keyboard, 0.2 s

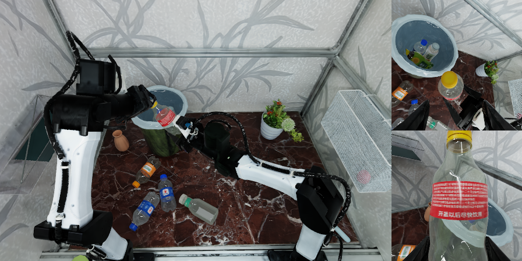R -70 573 491, -77 7 63, 59 -30 75, 62. L -153 431 463, 35 60 72, 83 -55 6, 64. Camera 886, 0 77 64, 100 0 0

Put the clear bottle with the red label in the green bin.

R> a1 x40
